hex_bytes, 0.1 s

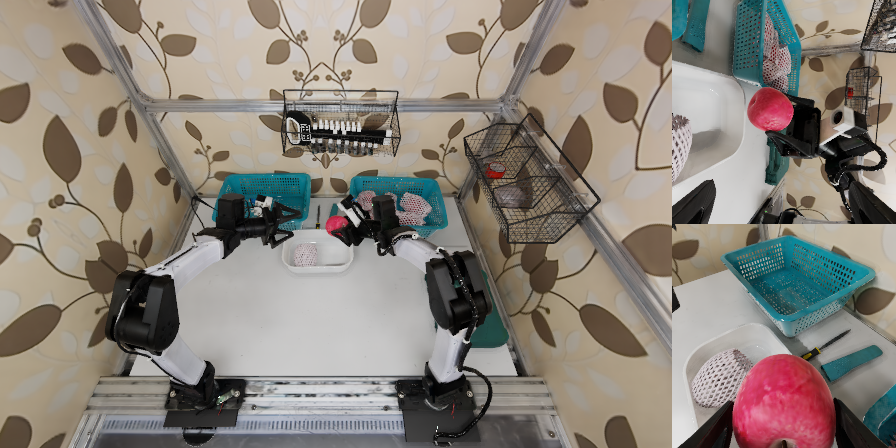R 11 726 579, -76 45 47, 55 6 83, 69. L -133 664 536, 87 32 36, 33 -94 5, 94. Camera 890, 0 78 63, 100 1 0

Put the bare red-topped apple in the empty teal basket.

8087E58188208087FA57C7F78028197EA7FF7D1000
